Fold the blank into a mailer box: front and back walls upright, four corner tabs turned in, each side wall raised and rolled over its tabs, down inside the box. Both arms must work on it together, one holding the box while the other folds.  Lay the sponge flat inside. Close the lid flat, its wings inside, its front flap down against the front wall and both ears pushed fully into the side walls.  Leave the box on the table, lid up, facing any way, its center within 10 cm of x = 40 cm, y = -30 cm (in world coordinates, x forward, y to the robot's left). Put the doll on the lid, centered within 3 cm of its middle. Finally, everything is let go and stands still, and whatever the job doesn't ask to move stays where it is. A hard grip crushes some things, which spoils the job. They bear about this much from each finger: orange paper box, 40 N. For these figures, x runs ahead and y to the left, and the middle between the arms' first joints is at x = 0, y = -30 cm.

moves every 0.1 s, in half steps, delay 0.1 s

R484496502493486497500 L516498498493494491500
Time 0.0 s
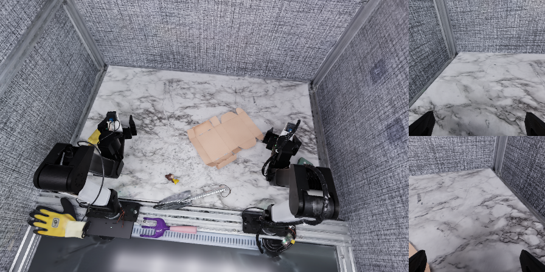C562 R582708368536532588593499463094 L407700379484515598598509515093

R469492507485474494500 L533496493485488483500
R455486510480462492500 L544492492480482475500
R449480514478456489500 L537490493475476471500
R447488516474454490500 L526510489467470470500
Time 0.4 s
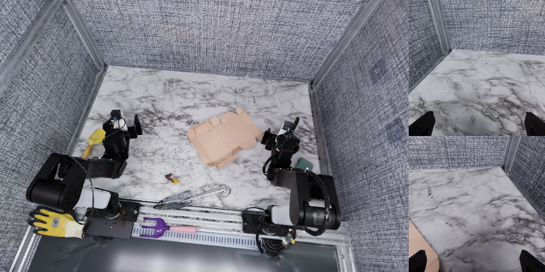C562 R578706369526536589596495474094 L414697378485519597599501515093

R444498510470452488500 L523524481462468472500
R445502508470452488500 L524526477461468474500
R445498504470452488500 L523522475463468475500
R445496504470452488500 L523512475465468473500
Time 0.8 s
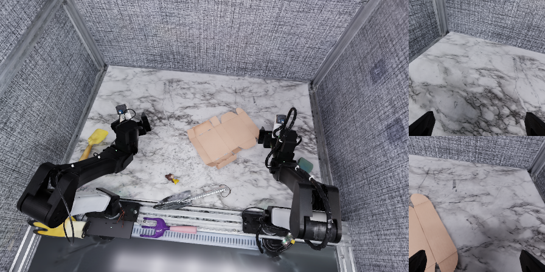C562 R570704371508546589599488497094 L422697378481536591596490524093

R445492504472450489500 L523508475466468472500
R444492501472450489500 L525508473465468473500
R441494498471450491500 L524514471465468475500
R441498498469450490500 L525516469465470475500
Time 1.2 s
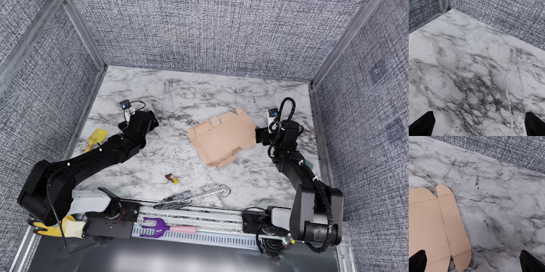C562 R563701373492556583597484520094 L430695377479551583591479536093

R441502496468450489500 L524512466466470476500
R438506495468448489500 L528508468466470476500
R437506490467448491500 L534506468466472476500
R438504488467448491500 L534508468465474473500
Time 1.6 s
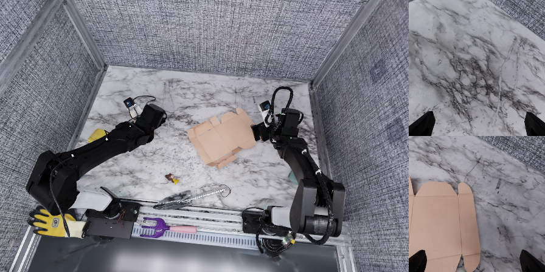C562 R556699375478566572589482543094 L437695375478565572582473550093

R439502487467448491500 L535508466465474473500
R437502486467448491500 L535506465465474473500
R438502484467448491500 L537504465465476475500
R439502480467448491500 L538504463465476475500
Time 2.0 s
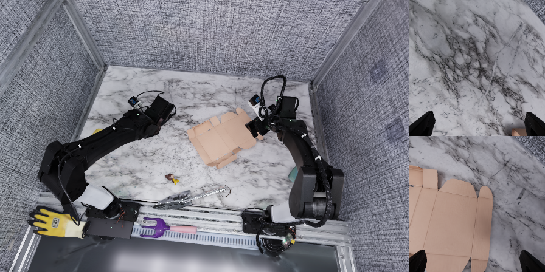C562 R549697377467576557575485564094 L445695373481578560572469562093

R442502479467448491500 L538504463465476475500
R443500475464448492500 L540502464463476475500
R443500475464450492500 L540502464463478475500
R458504471472462495500 L524502466472482485500
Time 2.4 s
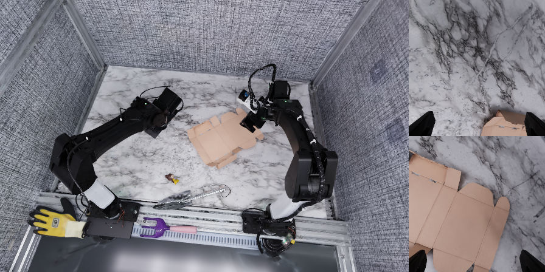C562 R541695380461583539557489581094 L453694372489587548560468573093

R462506466471466497500 L520504465474484485500
R466504465471468497500 L519504467475486488500
R464498477473468498500 L523500475475486486500
R470502473478476500500 L515498478480490492500
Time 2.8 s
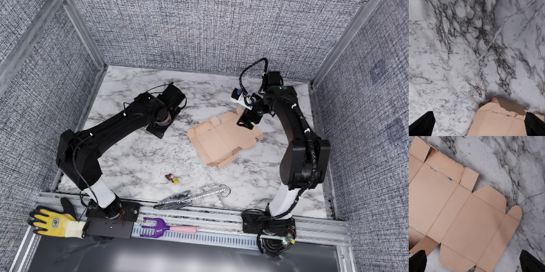C562 R536694380459588525543495590094 L458694370495592538552469580093

R474504468478478500500 L510500476481490495500
R478502470478480500500 L507500477483490495500
R476500480481480499500 L509500478483490495500
R474500479481480499500 L511498478483492493500
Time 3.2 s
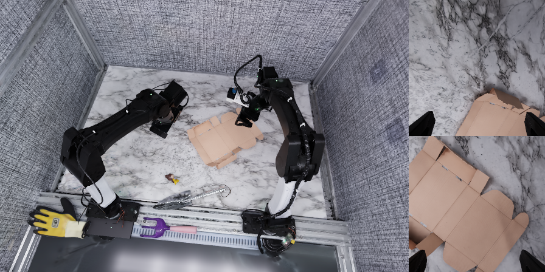C562 R533693380459590516535499594094 L461694369499595533546471584093

R475502475479480498500 L512498481483492493500
R479502477481482499500 L510498480484492496500
R486504475483486500500 L502500484487494499500
R491506473485492500500 L496500483488496502500
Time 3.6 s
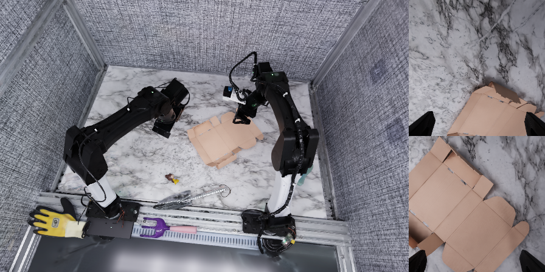C562 R531692380459591510527502596094 L464694368503596529542473586093

R492506476487494501500 L493500484490498505500
R493506480488496502500 L492500486491498505500
R492504482488496502500 L492500488493498506500
R492504482490496503500 L492500488494498504500
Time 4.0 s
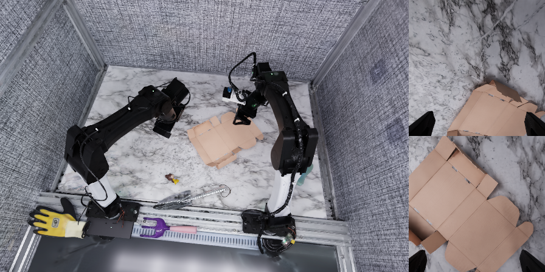C562 R531693379459591507526504597094 L464694367504596527541474587093

R492504486491496501500 L493500491
R494502489495498502500 L498500495
R496502494
hold
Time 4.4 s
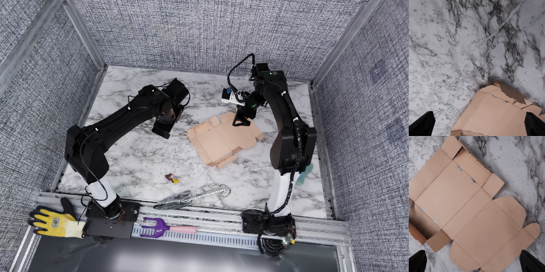C562 R530693377459591504524507597094 L463694366502597524541477588093

hold
hold
hold
hold
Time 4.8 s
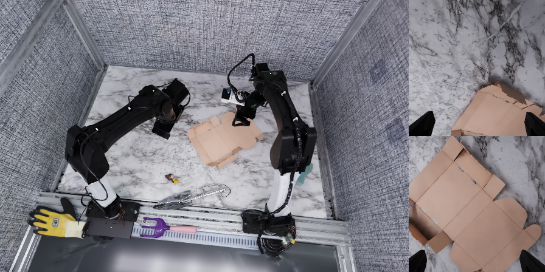C562 R529693377459591503524507597094 L463694366502597524541477588093

R484512502505488498491 L492504499500504500488
R465522508512474496491 L483510495499510497488
R447530514519464495485 L473516492497514497481
R441538518524458494489 L466518487497518497487
R446544522525458491485 L465506491500518494481
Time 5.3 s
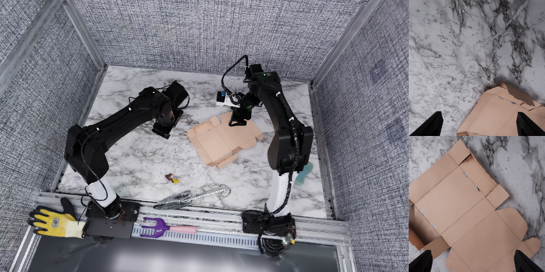C562 R523695377458591502512503599080 L462697364502598521545481587073

R452544529527458491490 L469498492503518493487
R453542531530458490485 L471500493503520493481
R452542529530458490489 L469504492501520492487
R452542529530458490485 L468508489501520492481
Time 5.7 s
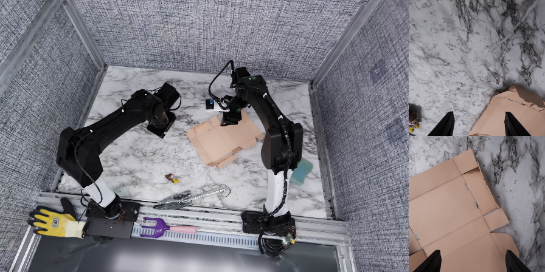C562 R515700378459591503493494600065 L457699363504598519550482585052

R450542528530458490490 L469508490501520492488
R469532524523470492494 L481500495503516493493
R473528526523474492490 L483498495503516493487
R477526525521476491490 L483500495504514495487
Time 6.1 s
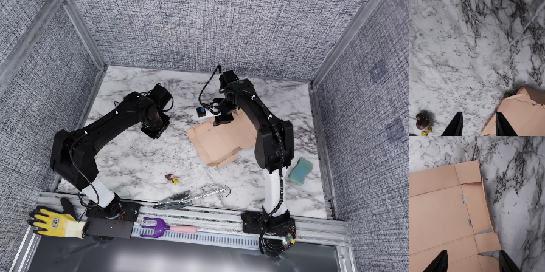C562 R506706380460592504470482594049 L453701361508598516556483581032

R475526525521476491494 L479502494502512494493
R479522520516482491500 L483498495504510495500
R483516521516484493489 L486498497504510495488
R487510523515488495489 L486496497504508495488
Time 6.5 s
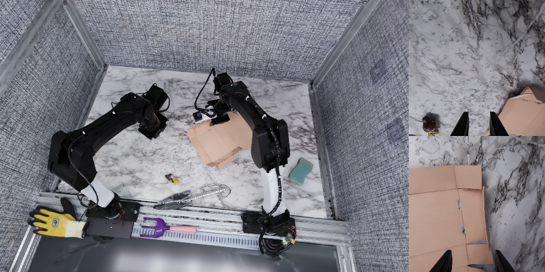C562 R502710381461592505459478589041 L451702361510599514559483579020

R487510523515488495494 L486498497504508495493
R485510522515488495500 L484498496504506495500
R483510521515488495500 L485498494504506495500
R482508523515488495500 L486496497503506497500
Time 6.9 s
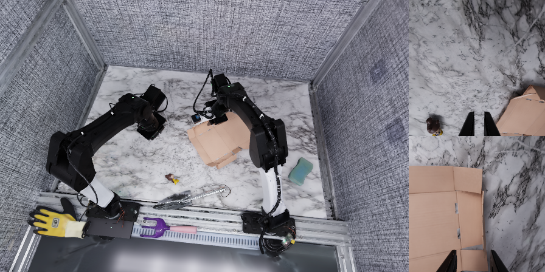C562 R500711381461592506453475585033 L449703360511599513561483577011

R485508522515490495500 L488496497503506497500
R491504522512494496500 L490496498505506498500
R496500520510498495500 L490496498505504498500
R499500519509500495500 L490496498505502498500
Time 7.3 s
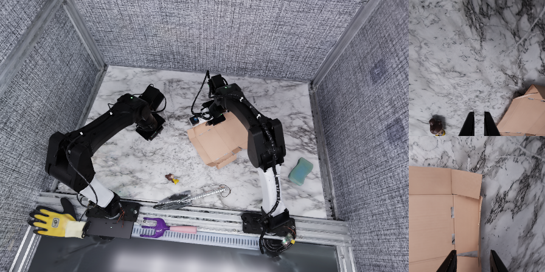C562 R498713382461592507449472581033 L449704360512599512563483576011

R501500520508500497500 L492494499506502496500
R500500517508500497500 L492492499506502496500
R500498517508502497500 L492492499
R500498515506502496500 L494492500
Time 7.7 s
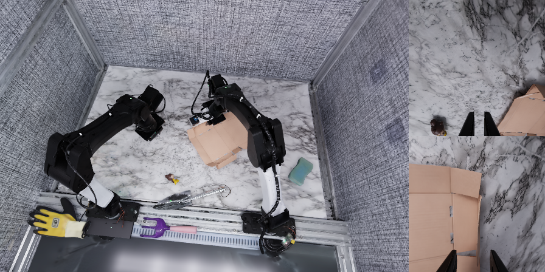C562 R498713382462592508448472581033 L448704359512598513563482576011

R500498511
R500500506
hold
hold
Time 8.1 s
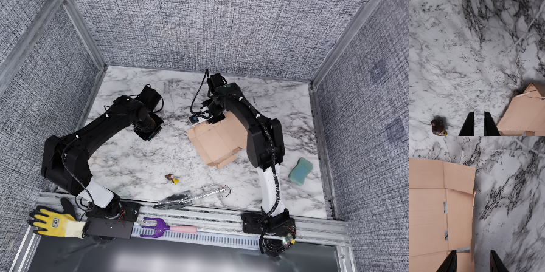C562 R498712384463592511448470580033 L448703360514598515563480575011

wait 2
R494514500
R488530502
R483544504499500502495
R483552504499500502495
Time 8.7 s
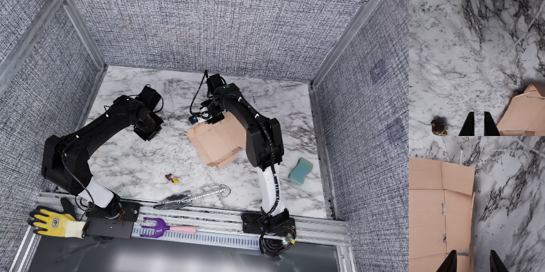C562 R497714385463592511448470580033 L448703360514598515563480575011

R484556502497502501494
R484554502
R489538500497502501494
R495524496497502501494
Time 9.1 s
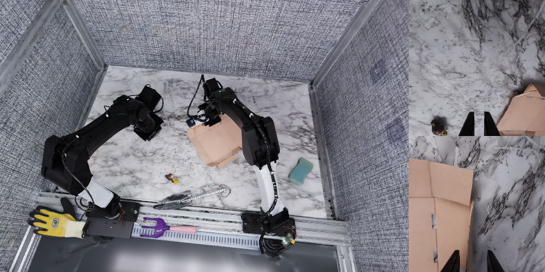C562 R494721386463592511447470579027 L448703360514598515563480575011

R501512496498502499494
R502508494498502499494
R503508493498502499494
R503508493498502499494
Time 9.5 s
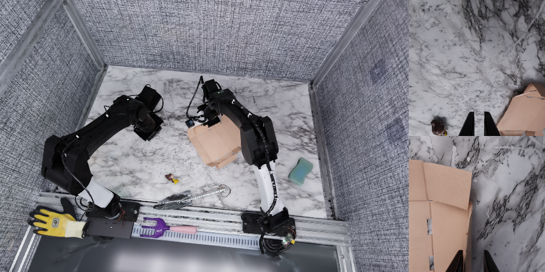C562 R494723386463592511447470579020 L448703360514598515563480575011

R502506494498502499494
R501500498500502500494
R500496500500502500494
R500496500500500500495
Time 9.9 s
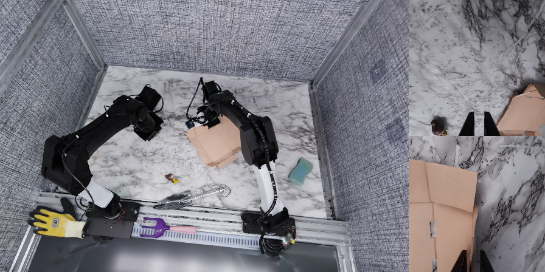C562 R494724385463593510448471580014 L448703360514598515563480575011

R500496500500500500495
R500496500
R500496500
R500496500
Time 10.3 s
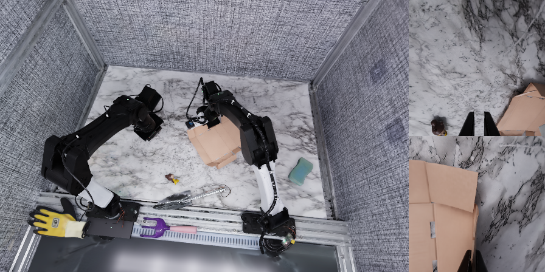C562 R494724385464593510448471580005 L448703360514598515563480575011

R500496500
R500496500
R499496502502500501496
R499496502
R499496502
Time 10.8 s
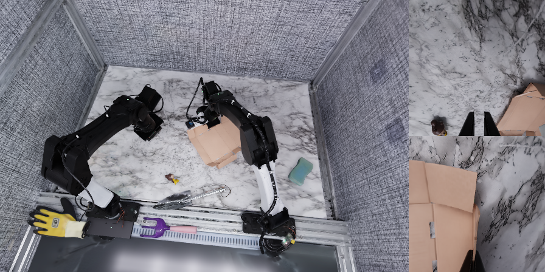C562 R494724385464593510448471580001 L448703360514598515563480575011

R502496501
hold
R500496500500500500507
hold
R506496511500514500500 L503504503497500501500
R509496525502528501500 L507508505
R515496534502540501500 L512510509497500503500
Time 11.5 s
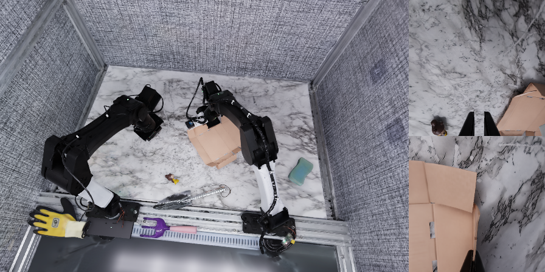C562 R494724386464593511450471582001 L448703360514598515563480575011

R518496541502546501500 L515514512494500504500
R520496542502548501500 L518516515493502506500
R522496543502550501500 L519512516496502505500
R523496546504552501500 L518508515
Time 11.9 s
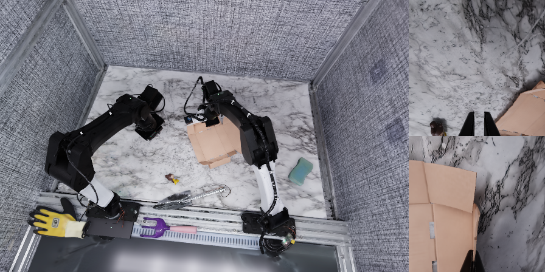C562 R495724389467593516464472589001 L448704360512598513563482575011

R527496547504554501500 L518508514498502506500
R527496545504554501500 L519510516496502505500
R529496541504554501500 L519512518495502507500
R528496539504554501500 L518514515495500507500
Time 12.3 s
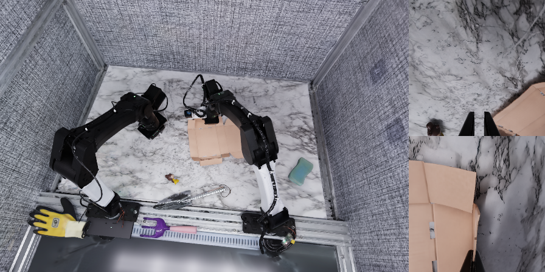C562 R498724393473593524488472595001 L450706362512599511564484575011

R528496537504554501500 L518512514495500507500
R530496533506554502500 L518512514497502507500
R529496531506556502500 L516512513497502507500
R530498529506556502500 L516514513497502507495
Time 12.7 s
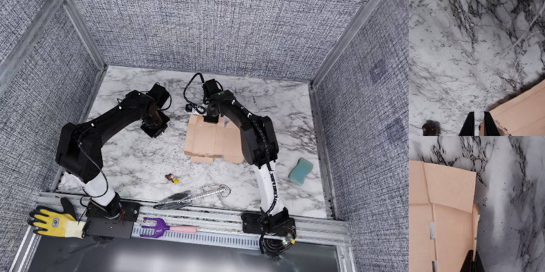C562 R501724396479593529510472596001 L452707364510599509565487575011

R529496524504556500500 L516514513495500507495
R529496520504554500500 L516514513495500507500
R526496515504554500500 L516514513495502507500
R527496513504554500500 L517514511495502507500
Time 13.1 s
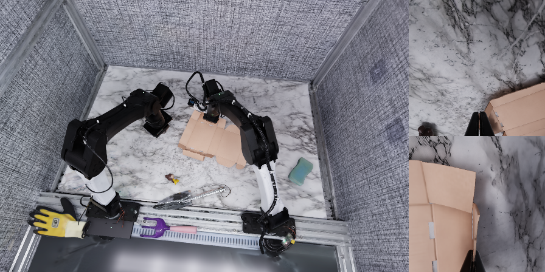C562 R504724398488593534534472590001 L454709365509599507565489575003

R525496508504554500500 L517514511494502509500
R520496504504554500500 L517516511494502509496
R517496500503554499500 L517516511494502509500
R513496501502540501500 L512514507497500507500
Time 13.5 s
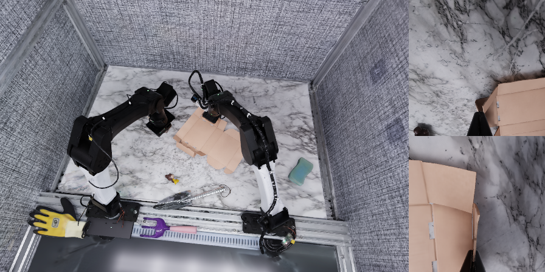C562 R507724398497593536554471579001 L456710367507600505566491575000

R511496504503526499500 L507510505498500506500
R510496508504514500500 L506506502
R509496510504510500500 L506506502498500506507
R507496509503506499500 L506506502
